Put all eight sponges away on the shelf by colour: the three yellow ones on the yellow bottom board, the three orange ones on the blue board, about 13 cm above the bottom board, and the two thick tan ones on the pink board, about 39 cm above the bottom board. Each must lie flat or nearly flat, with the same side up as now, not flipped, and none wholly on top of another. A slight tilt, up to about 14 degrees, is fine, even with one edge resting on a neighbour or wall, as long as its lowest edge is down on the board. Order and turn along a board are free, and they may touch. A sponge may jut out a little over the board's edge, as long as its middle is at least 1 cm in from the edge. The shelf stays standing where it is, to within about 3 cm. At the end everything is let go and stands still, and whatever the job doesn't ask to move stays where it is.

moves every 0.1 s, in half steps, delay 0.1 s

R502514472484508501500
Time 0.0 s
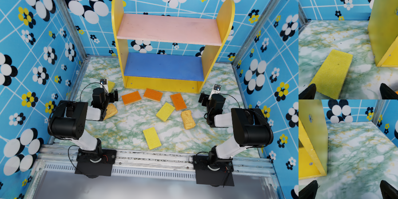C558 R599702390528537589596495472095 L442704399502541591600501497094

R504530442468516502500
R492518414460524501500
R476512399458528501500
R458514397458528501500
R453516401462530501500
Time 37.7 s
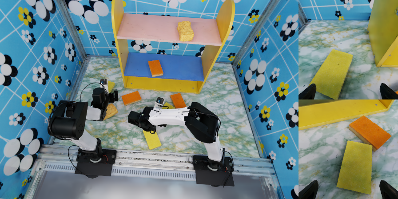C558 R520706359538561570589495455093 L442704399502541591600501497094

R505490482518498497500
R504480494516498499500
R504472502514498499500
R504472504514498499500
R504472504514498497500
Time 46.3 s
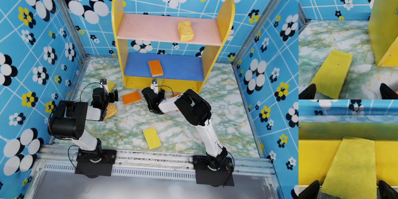C558 R513716410509540591600499491089 L442704399502541591600501497094

hold
hold
hold
R502492470496500498500
R505484437492498499500
R513478399482484497500
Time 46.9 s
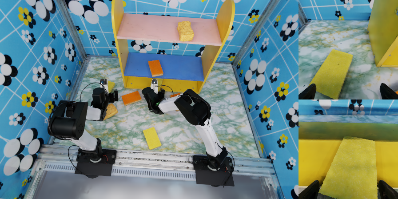C558 R514717410509541591600498491089 L442704399502541591600501497094

R515462375474472498500
R537452373466456501500
R561460379458446501500
R602480386456444497500
R631492396455448493500
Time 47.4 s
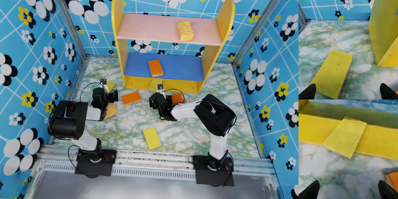C558 R522710389491557582599497513089 L442704399502541591600501497094

R634494418466462495500
R621492431474472496500
R591494453484484497500
R572498465490492499500
R536506471492494499500
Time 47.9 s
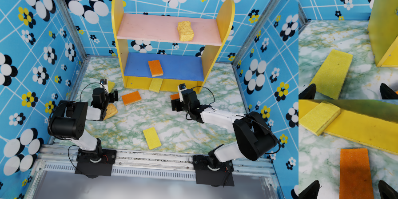C558 R548704380483567572597499524089 L442704399502541591600501497094

R516510473494494498500
R502510476494494498500
R502508478496496500500
R503508480
R503506482
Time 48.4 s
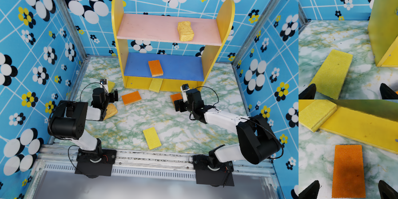C558 R553705379482568571597499526089 L442704399502541591600501497094

R503504486
R501500492
R500502496
R500502496
hold
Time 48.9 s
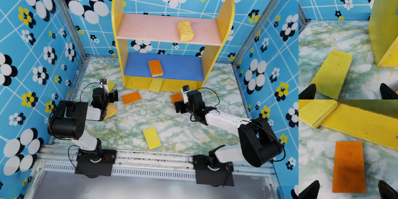C558 R553705377481569570596499526089 L442704399502541591600501497094

hold
hold
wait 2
R497516512504500502500
R492532525506498502500
R490554531506498502500
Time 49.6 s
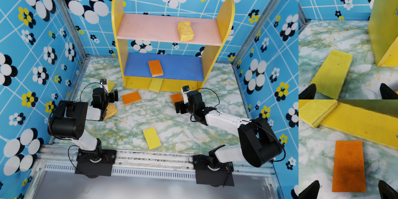C558 R553706377481569570596499526089 L442704399502541591600501497094

R491564535
R492552531504500502500
R494538531506502502500
R496524524506500502500
R497520518504500502500
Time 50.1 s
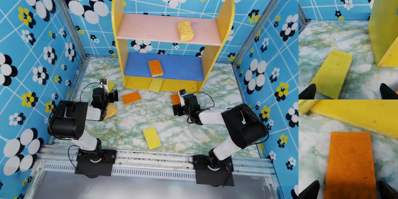C558 R552719380482571568596499527089 L442704399502541591600501497094

R499514514
R501510510
R503508508500502500495
R502508506500502500495
R504510506500502500493
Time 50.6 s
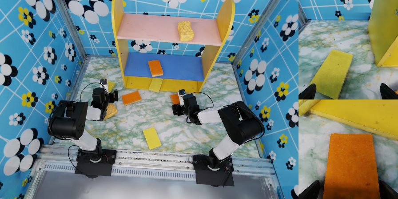C558 R551720381481570569596499527087 L442704399502541591600501497094

R504510506500502500493
R502508506500502500493
R502506502498500500493
R504506500498500498493
R504506498498500498493
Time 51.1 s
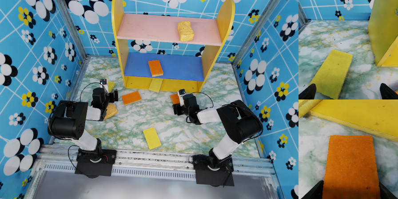C558 R551720382481569570596500527074 L442704399502541591600501497094

R502506496498500498493
R500506496498500498493
R502506496496500498493
R502506496496500498493
R502506496496500498493
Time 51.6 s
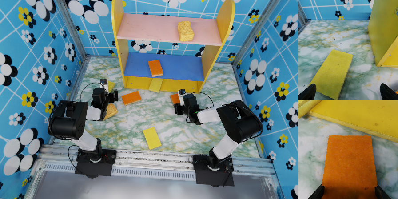C558 R551720382481569570596500527061 L442704399502541591600501497094

R502506496496500498493
R502506496498500498493
R502506496498500498493
R502506496498500498495
R518492473487506493495
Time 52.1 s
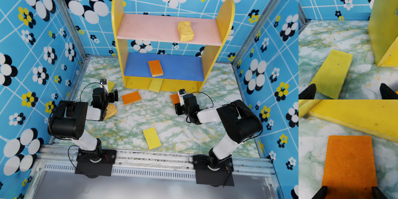C558 R551720382481569570596500527056 L442704399502541591600501497094

R534478447477512488506
R550424438481526487500
R558376446491538489500
R548332470506544494500
R541312489514548499500
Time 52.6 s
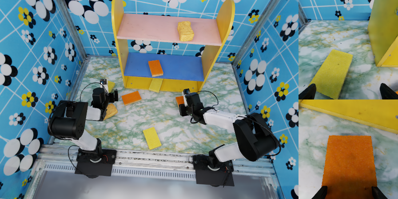C558 R558709374492576564598495517056 L442704399502541591600501497094

R531334516514544501500
R525358536512538505500
R518396551510528505500
R512420559511520507500
R509448543511514507500
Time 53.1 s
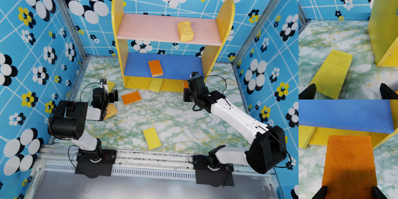C558 R561681380505572569600496497056 L442704399502541591600501497094

R506460528513510507500
R501464516515506507500
R499462516517506507500
R499460518517506507500
R499460518517506507500
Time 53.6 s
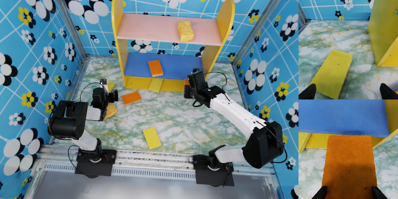C558 R562681382508574567600495494056 L442704399502541591600501497094

R497460518517504507500
R497466516515504507500
R499474510512502505500
R498482506508502503500
R500490502
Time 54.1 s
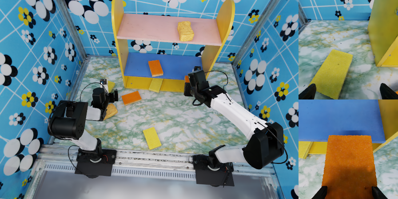C558 R562677384507570571600498492056 L442704399502541591600501497094

hold
hold
hold
R494500525500494500500
R488496551502490502500
R492500585500490502500
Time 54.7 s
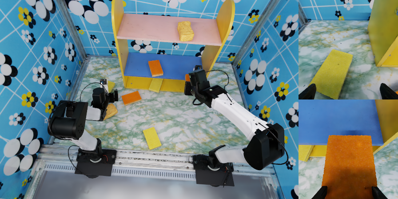C558 R562675385507568573600499491056 L442704399502541591600501497094

R492514607496488500500
R496526615494490500500
R499530616494490500500
R500532602496492500500
R499534592498494500500
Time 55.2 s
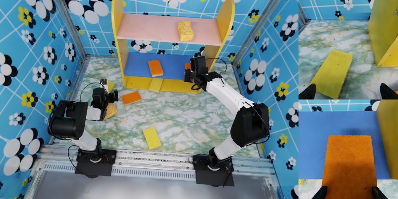C558 R564675407508568573599500490056 L442704399502541591600501497094

R497542564496494500500
R497548546494494500500
R498550522492494499500
R497548508492494499500
R494538504492494499500
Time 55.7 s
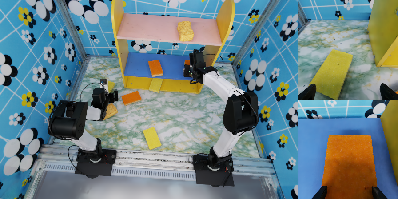C558 R566680418508568573599500489056 L442704399502541591600501497094

R494536500492494499500
R494538498492494499534
R494538498492494499534
R494538498492494499520
R496540496490494499500
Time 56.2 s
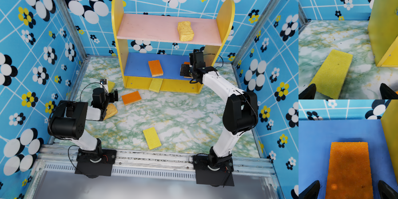C558 R566680418508567573599500489089 L442704399502541591600501497094

R496538496490494499500
R498530494492496499500
R500518496
R500506498
hold
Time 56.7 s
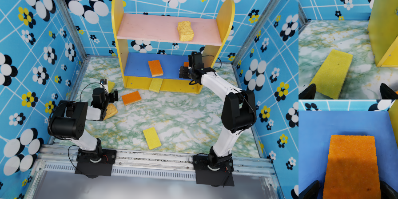C558 R565684418507570571600499491089 L442704399502541591600501497094

hold
R502490472500502500500 L522512470486526501500
R502478446502506500500 L544522441472554502500
R497462408510502499500 L544514413470580502500
R493446384518500499500 L542510397472598500500
R493448382522488498500 L528514388478602502500
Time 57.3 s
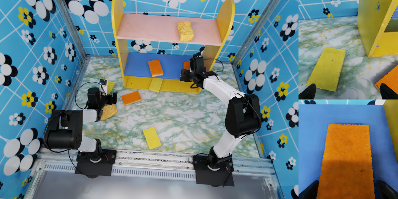C558 R566684410507570571600499491089 L443702393519547586597502477094

R501450400526480500500 L524508388486604499500
R539462409526476502500 L518500396498594498500
R565470409526470502500 L515492403506584496500
R598472413528478502500 L519498406510574493500
R604470418532482502500 L517500410509564489500
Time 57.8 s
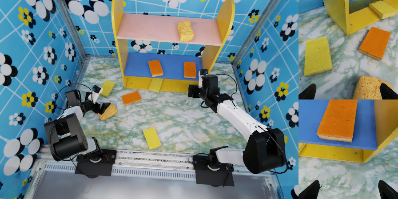C558 R572683388500564577600499501089 L438702379550554568579504439094

R595480427530492500500 L518498416509556485500
R589490433526500500500 L518494422509548483500
R567494451520504499500 L515492437507536481500
R553494464516508499500 L514492447500524478500
R521488484512502499500 L511490463498514478500
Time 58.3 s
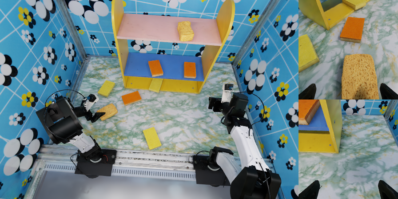C558 R598684370505554584600500494089 L434705368568552552558506419094

R504484496510496499500 L508488475496508478500
R494480504510494499500 L511484483497504482500
R494480504508496499500 L513482487497502482500
R494480504508496499500 L517480489497500482500
R496482502508498499500 L515482491497498482500
